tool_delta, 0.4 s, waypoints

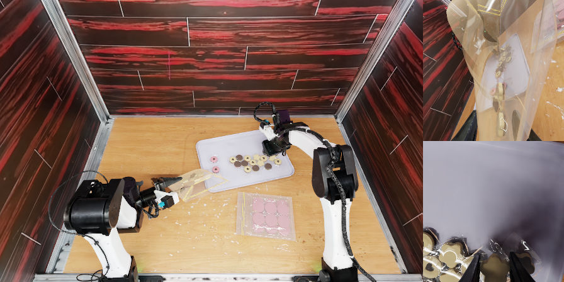R 244 869 641, -17 93 33, 92 3 40, 29. L -112 792 436, 88 10 47, 25 76 -61, 36. Camera 899, 0 78 63, 100 0 0

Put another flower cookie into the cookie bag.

R446422373498513499497 L500501501501499501496
